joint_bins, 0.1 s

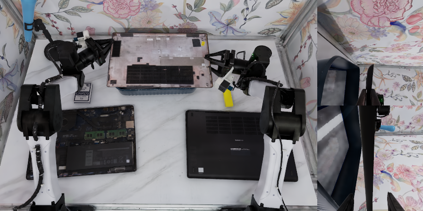R joints -5 143 91 50 -82 -91, 539 -183 129, 23 97 -1, 2 0 100, 40. L joints 0 145 94 49 48 -90, 625 186 128, 68 -73 -2, 2 -1 100, 6. Camera 1 -5 862, 43 0 -90, 1 -100 0

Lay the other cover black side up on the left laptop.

128 128 128 128 128 128 0 128 128 128 128 128 128 0
